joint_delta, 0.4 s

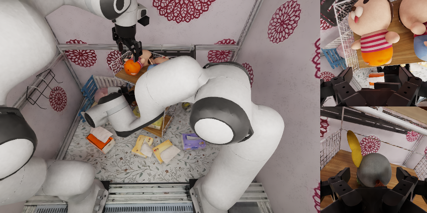R joints 41 11 23 -122 -76 97 68, 447 55 312, 81 -50 -32, -40 -86 31, 85. L joints -2 -15 -25 -99 4 93 -32, 446 80 543, 19 12 -97, -62 -76 -21, 85. Camera -140 -48 878, 65 -2 -76, -2 -100 1

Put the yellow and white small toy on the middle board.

R506501506502528492487499 L500500500500500500500501
